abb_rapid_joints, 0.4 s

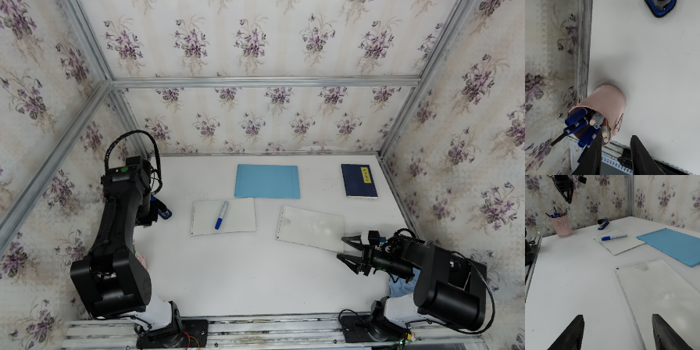R joints -28 84 27 -48 -81 -98, 210 -226 112, 43 89 -14, 89 -44 -9, 60. L joints 12 90 85 -81 -18 3, 266 413 189, 2 32 -95, 17 -93 -31, 23. Camera -129 56 882, 65 -3 -76, -3 -100 2
T_ROB_R: MoveAbsJ [-28.4,83.5,27.0,-47.6,-81.1,-98.0], vmax, fine, tool0;
T_ROB_R: g_MoveTo 60.0;
T_ROB_L: MoveAbsJ [11.8,89.6,85.2,-81.0,-18.2,2.8], vmax, fine, tool0;
T_ROB_L: g_MoveTo 22.9;

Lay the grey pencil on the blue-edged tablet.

T_ROB_R: g_MoveTo 60.5;
T_ROB_L: MoveAbsJ [14.5,91.2,88.4,-84.3,-20.2,4.5], vmax, fine, tool0;
T_ROB_L: g_MoveTo 22.4;
